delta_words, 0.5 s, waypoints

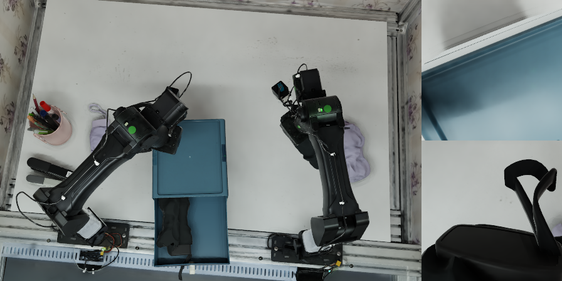R 226 1219 360, 1 99 15, 81 -10 58, 47. L -106 1191 323, 19 97 18, 94 -12 -32, 4. Camera 1455, 0 97 26, 100 0 0

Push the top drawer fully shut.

R left 3 up 24 near 7 tipaway 4 tipleft 1 close 45 L right 3 down 1 away 9 tipaway 1 ccw 1 tipright 1 close 1
